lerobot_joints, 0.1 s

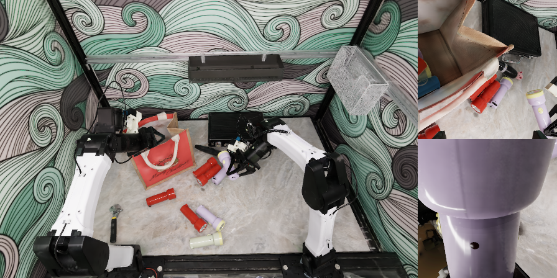R joints 23 112 96 -77 -49 3, 281 -49 170, -31 68 -67, 18 -65 -74, 38. L joints 0 76 83 -56 29 -21, 337 224 300, 59 -48 -65, -4 -82 57, 65. Camera -161 25 879, 66 2 -75, -1 -100 -3
{"right_j1.pos": 22.6, "right_j2.pos": 111.7, "right_j3.pos": 95.8, "right_j4.pos": -77.4, "right_j5.pos": -48.6, "right_j6.pos": 3.2, "right_grip.pos": 40, "left_j1.pos": 0.0, "left_j2.pos": 75.9, "left_j3.pos": 83.4, "left_j4.pos": -55.8, "left_j5.pos": 28.7, "left_j6.pos": -20.8, "left_grip.pos": 70}

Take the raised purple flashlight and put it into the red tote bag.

{"right_j1.pos": 24.3, "right_j2.pos": 112.8, "right_j3.pos": 97.1, "right_j4.pos": -73.5, "right_j5.pos": -58.9, "right_j6.pos": -1.8, "right_grip.pos": 19, "left_j1.pos": -4.0, "left_j2.pos": 67.6, "left_j3.pos": 75.8, "left_j4.pos": -51.7, "left_j5.pos": 31.6, "left_j6.pos": -29.8, "left_grip.pos": 71}
